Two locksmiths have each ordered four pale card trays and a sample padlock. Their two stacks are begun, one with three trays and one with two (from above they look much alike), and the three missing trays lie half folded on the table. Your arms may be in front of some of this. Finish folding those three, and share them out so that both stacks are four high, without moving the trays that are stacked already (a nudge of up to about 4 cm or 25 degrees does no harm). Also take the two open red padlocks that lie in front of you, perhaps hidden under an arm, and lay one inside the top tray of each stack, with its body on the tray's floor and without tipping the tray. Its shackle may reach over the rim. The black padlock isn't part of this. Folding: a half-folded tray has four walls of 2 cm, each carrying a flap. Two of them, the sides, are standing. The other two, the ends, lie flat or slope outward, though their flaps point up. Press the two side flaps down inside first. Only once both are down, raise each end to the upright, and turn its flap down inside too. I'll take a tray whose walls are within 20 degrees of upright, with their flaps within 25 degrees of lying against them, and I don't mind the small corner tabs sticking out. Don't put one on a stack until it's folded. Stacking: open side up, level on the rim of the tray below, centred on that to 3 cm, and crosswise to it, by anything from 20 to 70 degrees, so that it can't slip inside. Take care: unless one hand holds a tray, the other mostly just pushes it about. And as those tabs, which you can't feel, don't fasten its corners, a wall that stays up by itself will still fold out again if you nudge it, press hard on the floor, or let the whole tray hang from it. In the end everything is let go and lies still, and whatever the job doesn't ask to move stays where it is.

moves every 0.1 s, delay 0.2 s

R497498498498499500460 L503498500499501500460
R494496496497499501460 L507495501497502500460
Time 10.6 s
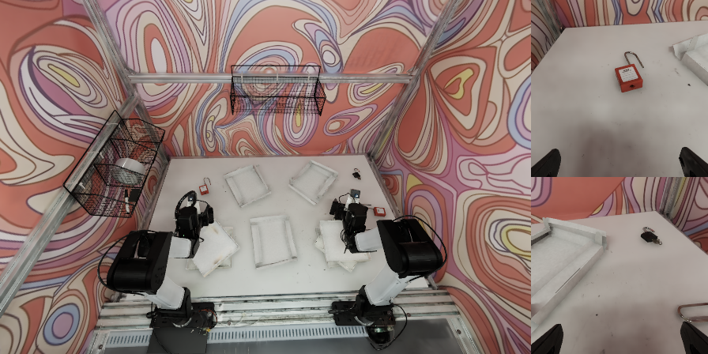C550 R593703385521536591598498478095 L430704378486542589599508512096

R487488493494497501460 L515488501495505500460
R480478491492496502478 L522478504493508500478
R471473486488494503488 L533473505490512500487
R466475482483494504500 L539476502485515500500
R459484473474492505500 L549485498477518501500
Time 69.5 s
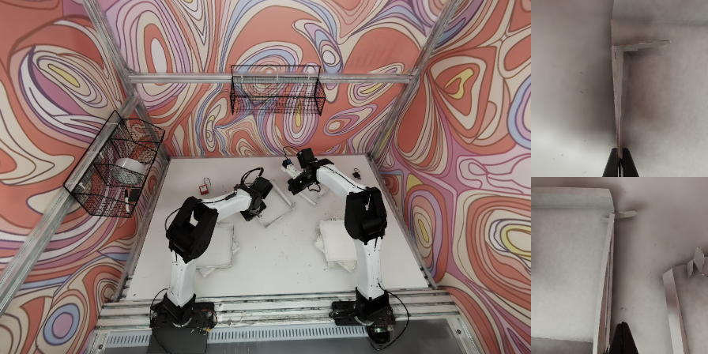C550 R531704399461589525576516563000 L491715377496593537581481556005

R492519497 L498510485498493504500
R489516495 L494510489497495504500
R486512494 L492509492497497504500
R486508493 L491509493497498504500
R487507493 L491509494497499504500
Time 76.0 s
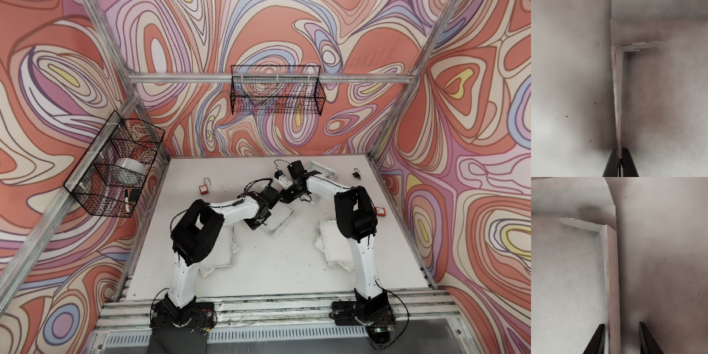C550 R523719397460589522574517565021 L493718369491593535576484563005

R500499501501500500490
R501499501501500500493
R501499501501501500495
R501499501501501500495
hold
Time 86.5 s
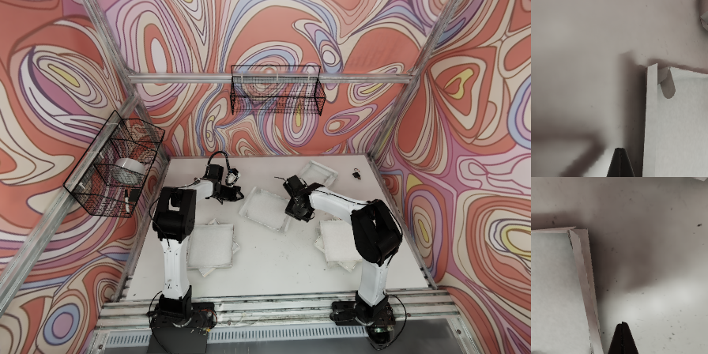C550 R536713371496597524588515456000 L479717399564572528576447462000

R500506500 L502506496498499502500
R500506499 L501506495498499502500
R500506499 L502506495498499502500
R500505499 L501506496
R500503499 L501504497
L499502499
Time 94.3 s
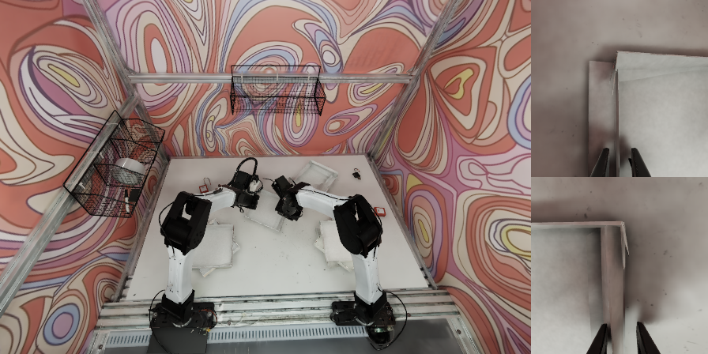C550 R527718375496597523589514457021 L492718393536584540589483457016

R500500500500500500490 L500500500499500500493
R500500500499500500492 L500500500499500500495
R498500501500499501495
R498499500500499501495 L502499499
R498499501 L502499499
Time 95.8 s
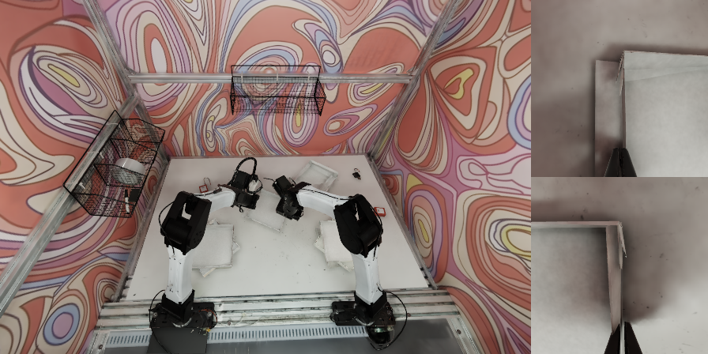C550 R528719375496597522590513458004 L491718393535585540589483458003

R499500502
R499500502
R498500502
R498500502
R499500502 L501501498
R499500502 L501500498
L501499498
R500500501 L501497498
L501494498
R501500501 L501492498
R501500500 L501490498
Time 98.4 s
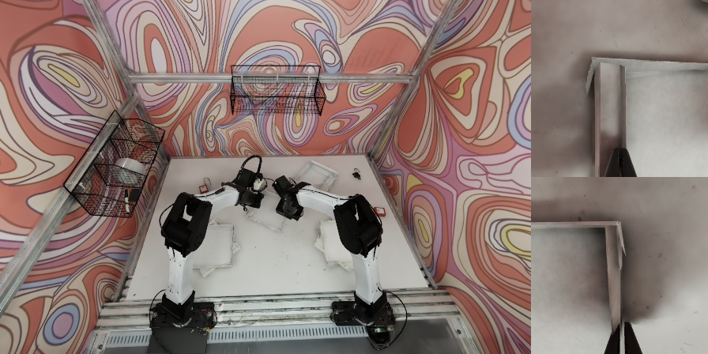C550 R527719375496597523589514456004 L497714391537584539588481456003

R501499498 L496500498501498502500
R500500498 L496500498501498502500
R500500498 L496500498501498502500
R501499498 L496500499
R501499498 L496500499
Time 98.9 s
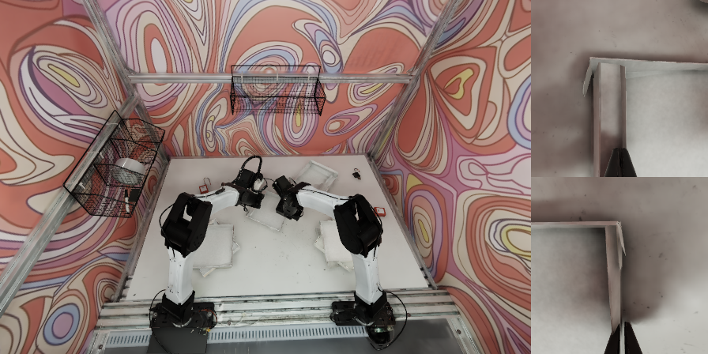C550 R527719375496597523589514456004 L497714391537584539588482456003

R501499498 L496500499
R501499497 L497500499
R501499497 L497500499
R501499497 L498500500
R502499498 L498500500
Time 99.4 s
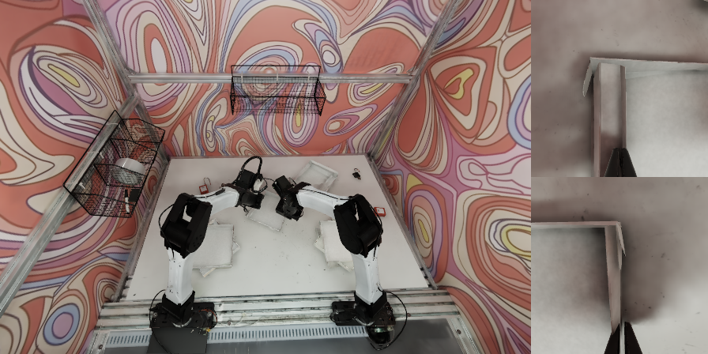C550 R527719375496597523589514457004 L497714391536584540589483457003

R502499498 L498500500
R502499498 L498500500
R502499497
R502499497
R502499497
R502500497 L499500500499500500523
R502499497 L499500500499500500522
R503499497 L499499501500501501514
R507500494498497496500 L501496506503502500500
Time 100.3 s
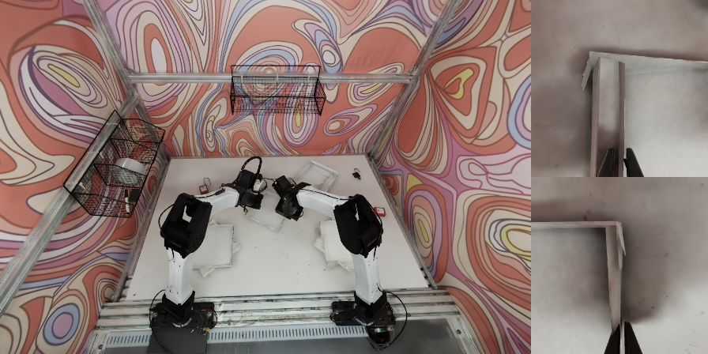C550 R526719376493597525587518455004 L496715389535586538589481459024

R507500493498496496500 L504493511506502499500
R507500493498496496500 L505493512506502499500
R507500493498496496500 L505491511506502499500
R507500494498497496500 L504490510506502499500
R506500494498498497500 L503487509505501499500
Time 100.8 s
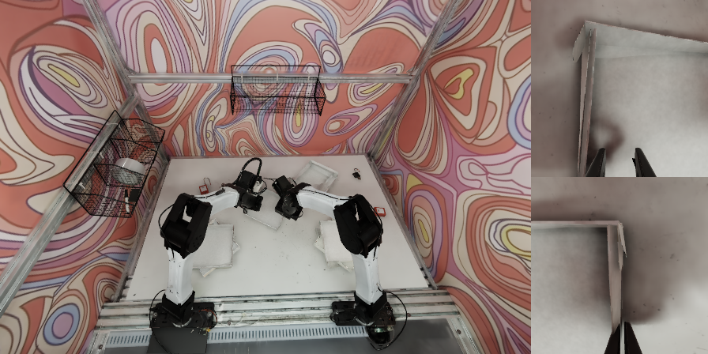C550 R526719376493597525587518455004 L496715388534587536590482459024

R505499495498499497500 L503484508504501499500
R504500496 L500482509504501499500
R502500498 L498481510504501499500
L494484509503501499500
L490486510
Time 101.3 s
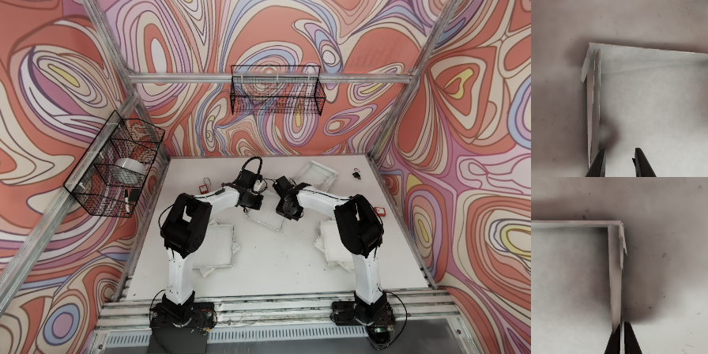C550 R527719375495597524589515458004 L496714389535586537589482458024

L488487511
L489487511
L494490509502501498500
L497493507502501498500
L500497505502501498500
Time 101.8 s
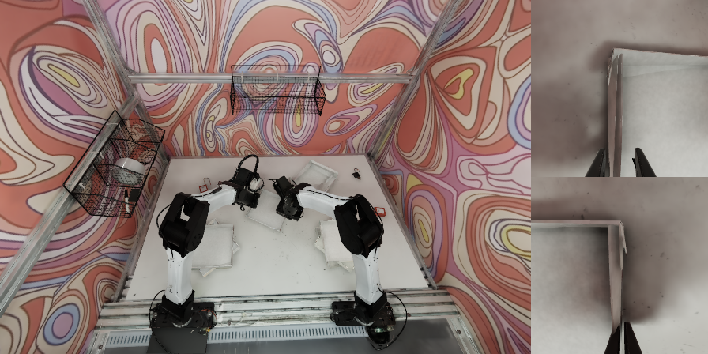C550 R527719375496597523589514458004 L492713391533586538590484458024

L502501504502501498500
R498499501 L502505504502501498500
R498499501 L502509503
R498499502 L501513502
R498500502 L501515501
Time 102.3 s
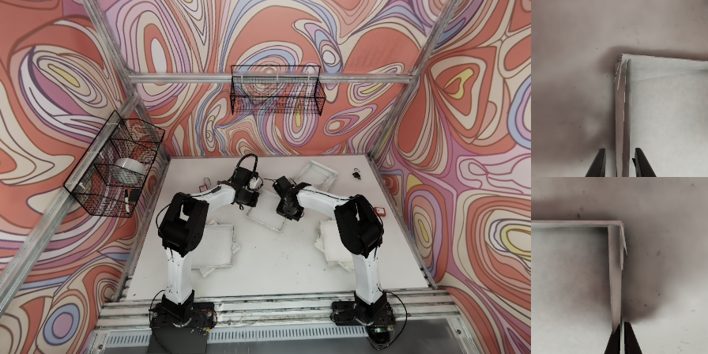C550 R528719375496597523589513457004 L492713393534585540589484458024

R498500501 L501515501
R498500501 L501515500
R499500502 L500515499
R499500502 L500515499
R498500502 L500515498
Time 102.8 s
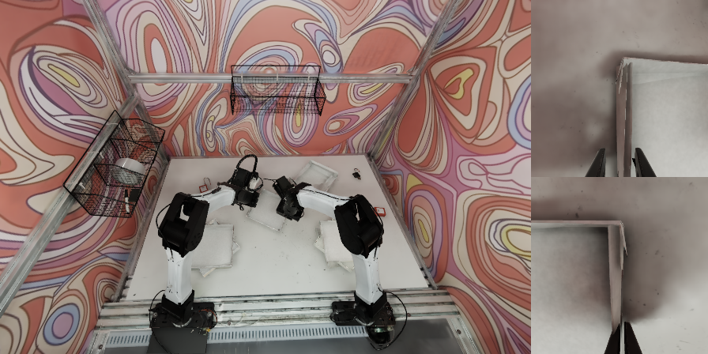C550 R528719374497597522589513457004 L492714393535584542589484458024

R498500501 L500515499
R498500501 L500515498
R499500502 L500513498
R499500502 L499507499
R499500502
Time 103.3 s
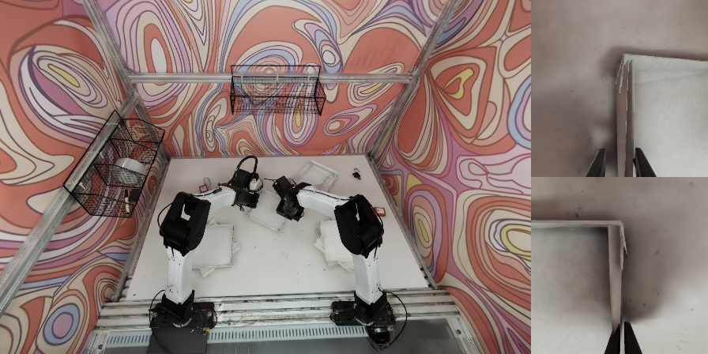C550 R528719374497597522589513457004 L492717392535585540589484458024

R498500501 L500498502
R498500501
R499500501
hold
hold
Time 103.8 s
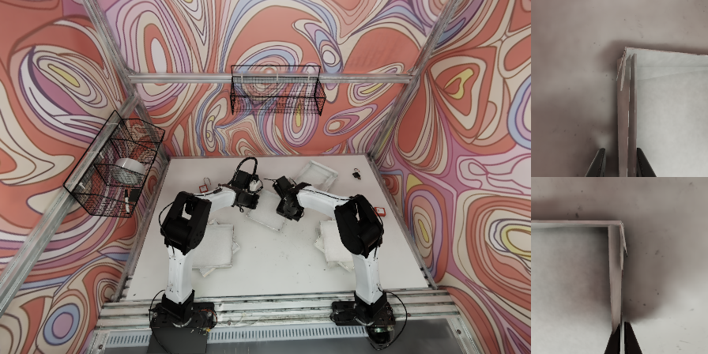C550 R528719374496597522589513457004 L492718393535585540589483457024

R498500501500500501515 L500499500500500500494
R499500501500500501515 L500499500500500500494
R499500501500500501510 L500499500500500500488
L500499500500500500490
L500499500500500500492
L500499500500500500495
L500499500500500500495
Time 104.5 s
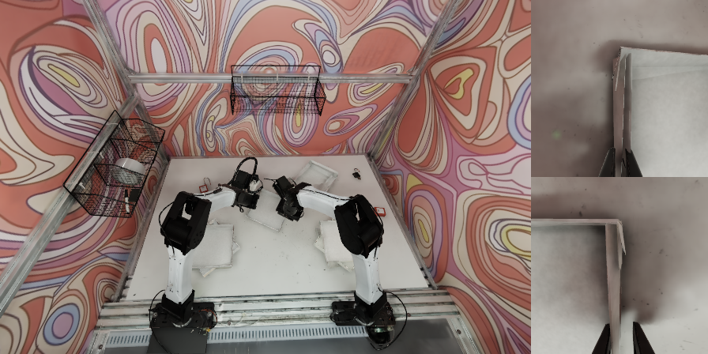C550 R527719375495597522589514457017 L492718393535585540589483457006

hold
hold
hold
L500499500500500500504
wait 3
R500500500500500500494
R500500500500500500494
R500500500500500500491
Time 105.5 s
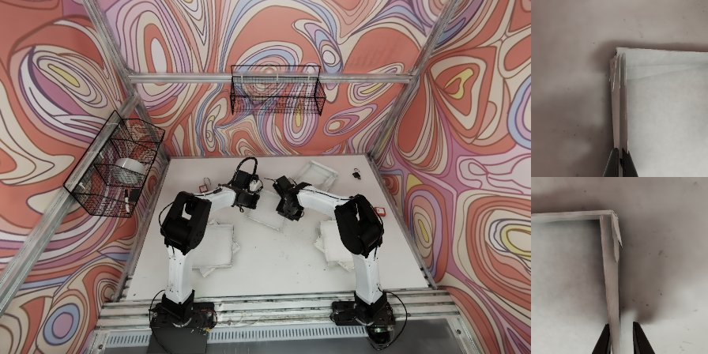C550 R527719375495597522589514457016 L492718393535585540589483457004

R500500500500500500493
R500500500500500500495
hold
hold
hold
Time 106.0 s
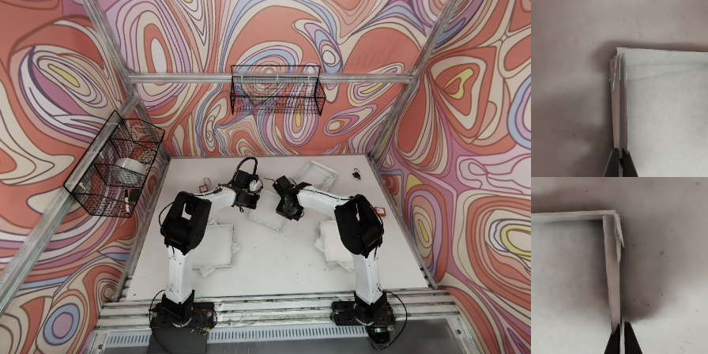C550 R527718375495597522589514458004 L492718393535585540589483457004

R501500500500501500504
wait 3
R501498500 L500498500
R501496500 L500495500
R501490500 L501489500
R502484499 L502484499
R504473498 L504474497
R507464496 L507466495
R514456491502502500500 L515458491501501499500
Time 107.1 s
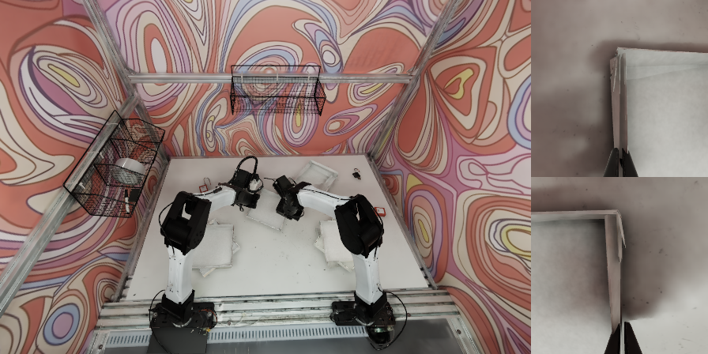C550 R527718374495598521589514457004 L492716393535585539588483456004

R521450487502503500500 L520454489
R532452480502504500500 L531458484501502499500
R539460474502504499500 L539462479501502499500
R547472467501505499500 L547471472500503499500
R551480464500505499500 L551477469500503500500
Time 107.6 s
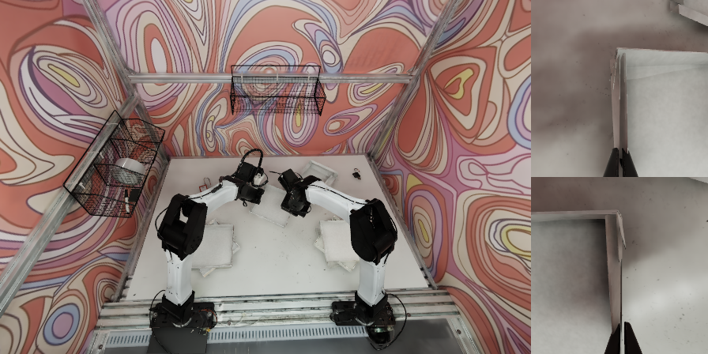C550 R535703370495597522588515454004 L501703389537585538587483453004

R553487463501505499500 L553482468500503500500
R554490463502505500500 L554486469501503500500
R553493464502505500500 L554493470500503500500
R552494465502505500500 L553502470499502501500
R550496467501504500500 L550510471498502503500
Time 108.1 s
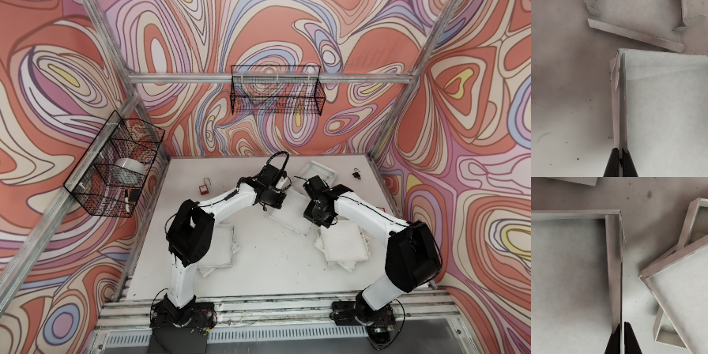C550 R554699356498598522584513447004 L522695378542584535582482446004

R549498466501504500500 L549513470498502503500
R546499467501503500500 L546512471498502504500
R544499468501503500500 L544511472498502503500
R540500471501503500500 L540511475498501504500
R537502473500502500500 L536513476498501504500
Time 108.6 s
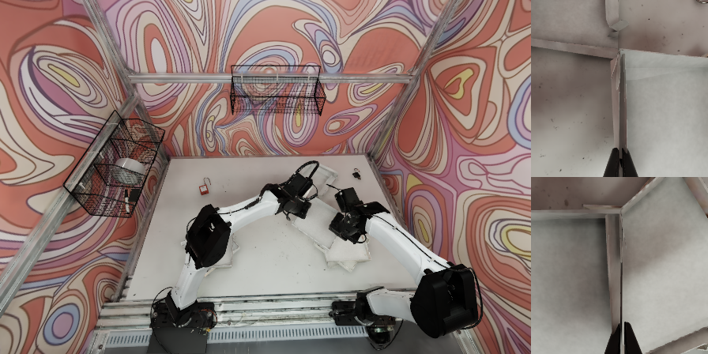C550 R576697341500597523578515439004 L546693366546583532577482438004

R531503476500501500500 L530515478498500504500
R527504478500501500500 L526516480498500504500
R521505482 L520517483498499505500
R518506485 L516517486498499505500
R513507490 L510519489498498505500
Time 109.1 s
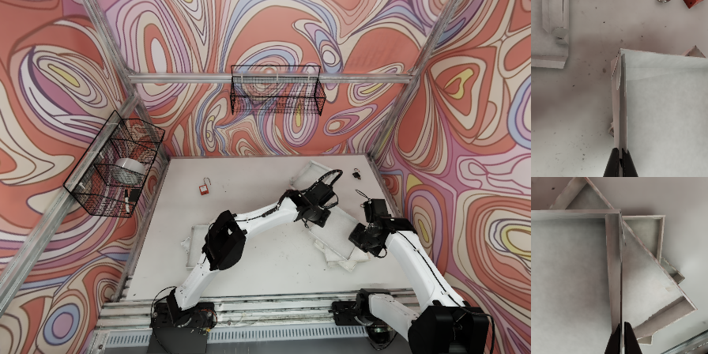C550 R589698332501597523575515435004 L560694359548582530573481435004

R508508493501498500500 L505520492498498504500
R505508496 L502521494499497504500
R503508498 L500520497500497504500
R503507500 L499521499500497504500
R502507501 L498522500500498504500
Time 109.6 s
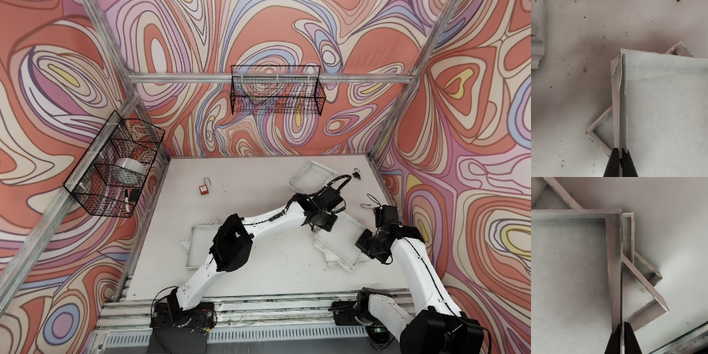C550 R593701328500598522574515434004 L565696355548583528572480434004

R502506502 L498522500500498504500
R501505502 L498523501500497504500
R501504502 L498523501501498504500
R501503502 L497523501500497504500
R501502502 L498522501501498504500
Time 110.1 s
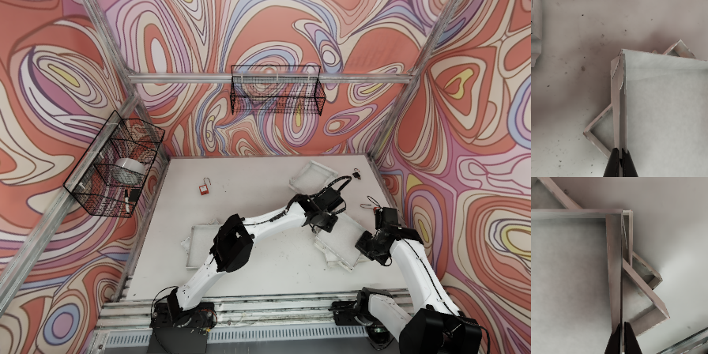C550 R593703327499598522574515434004 L565697355548583528573480434004

R502502502 L498520501501498504500
R502502502 L498520501501497504500
R501501502 L498520500500497504500
L497518500500498503500
R501499501 L497512500
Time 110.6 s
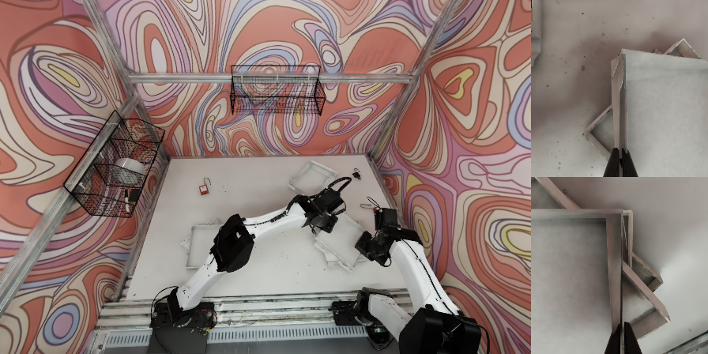C550 R594704327500597522574515434004 L565699355546584528573482434004

R501499501 L498504500
hold
L499498500
hold
hold
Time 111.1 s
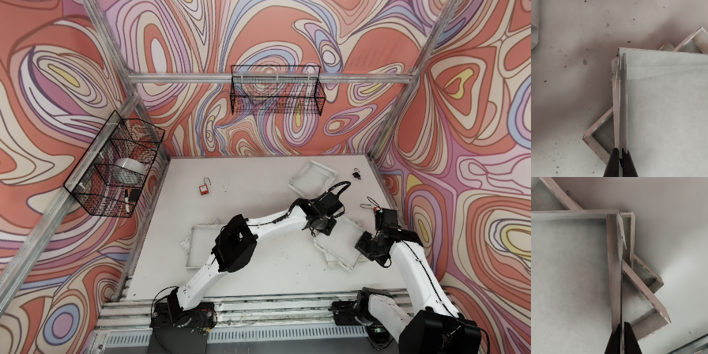C550 R594703328500597524575516436004 L565703355545585529574483435004

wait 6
R500500499499501500521 L500498499500500500521
R500500499499501500521 L500499499500500500521
R499500499499501500514 L501498500500500500514
R498500499 L503496502
R497500500 L504496502
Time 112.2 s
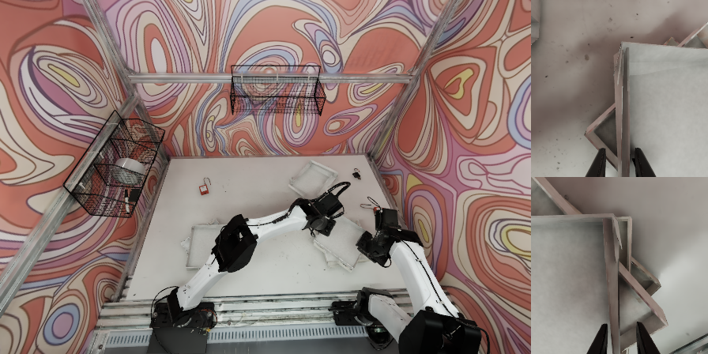C550 R595703328502597524574515435024 L564703354543586528575483436024

R497500500 L504495503
R497500500 L504496503
R498500500 L504497502
R498500500 L503498501
R498500500 L502500501
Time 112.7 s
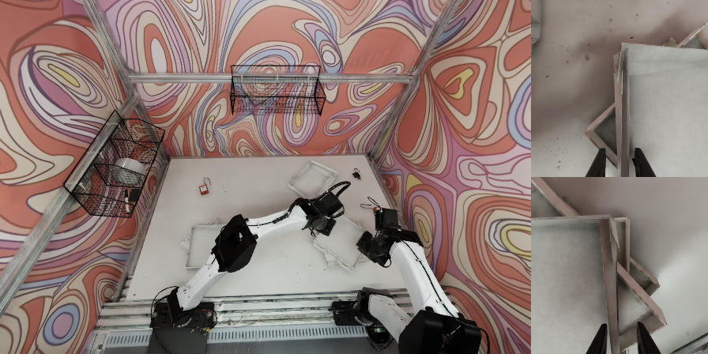C550 R595703328502597524574515434024 L564702354544585529575483436024

R498500500 L501502501
L501502501
L501502500
L501502500
hold
hold
